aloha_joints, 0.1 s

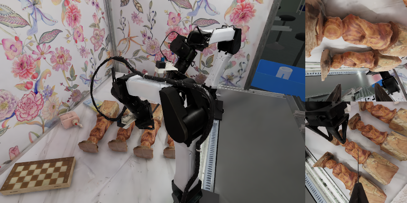R joints 55 67 71 -56 3 11, 180 -61 249, 39 47 -79, 70 -71 -8, 1. L joints -32 97 81 -76 28 -57, 211 80 158, -27 -39 -88, 47 -85 24, 51. Camera 11 595 675, 28 -75 -59, -94 -34 -1
[-0.552, 1.688, 1.416, -1.324, 0.493, -0.994, 0.54, 0.957, 1.168, 1.232, -0.983, 0.046, 0.199, 0.01]

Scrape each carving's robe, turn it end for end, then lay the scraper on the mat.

[-0.662, 1.569, 1.297, -1.284, 0.329, -1.059, 0.54, 0.910, 1.166, 1.227, -1.047, -0.131, 0.295, 0.00]
